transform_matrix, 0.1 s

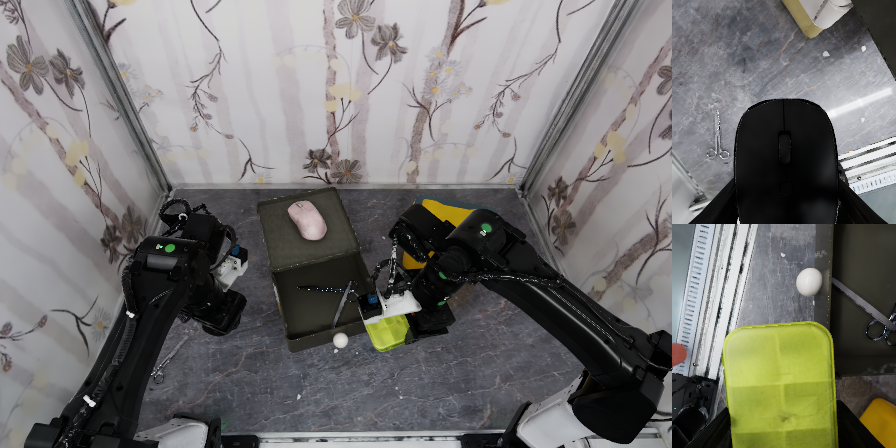R 170 -67 259, -7 29 -95, 96 27 1, 67. L 204 271 208, 11 -4 -99, -39 -92 -1, 60. Camera -119 61 886, 63 -1 -78, -1 -100 1
right matrix: -0.259 0.964 -0.066 0.170 0.919 0.267 0.291 -0.067 0.298 0.014 -0.954 0.259; gripper: 0.067
left matrix: 0.916 -0.386 0.111 0.204 -0.384 -0.922 -0.038 0.271 0.117 -0.008 -0.993 0.208; gripper: 0.060

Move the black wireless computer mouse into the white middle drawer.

right matrix: 0.039 0.999 0.032 0.199 0.943 -0.047 0.329 0.007 0.330 0.017 -0.944 0.267; gripper: 0.051
left matrix: 0.810 -0.560 0.174 0.204 -0.549 -0.829 -0.110 0.294 0.206 -0.007 -0.979 0.193; gripper: 0.046
